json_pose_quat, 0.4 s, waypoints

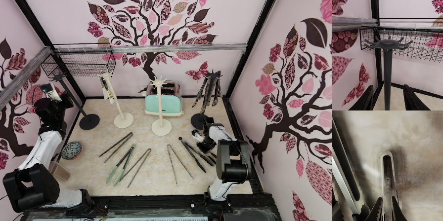R 282 -320 24, 2 0 -100, 58 -81 1, 15. L 460 438 354, 96 27 -1, 27 -96 0, 45. Camera -108 -95 883, 64 0 -77, -2 -100 -2
{"right": {"position": [0.282, -0.320, 0.024], "rotation": [0.003, 0.952, 0.305, 0.008], "gripper": 0.015}, "left": {"position": [0.460, 0.438, 0.354], "rotation": [0.096, -0.704, -0.100, -0.696], "gripper": 0.045}}

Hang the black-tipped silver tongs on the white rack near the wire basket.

{"right": {"position": [0.277, -0.321, 0.009], "rotation": [-0.001, 0.951, 0.309, -0.003]}}
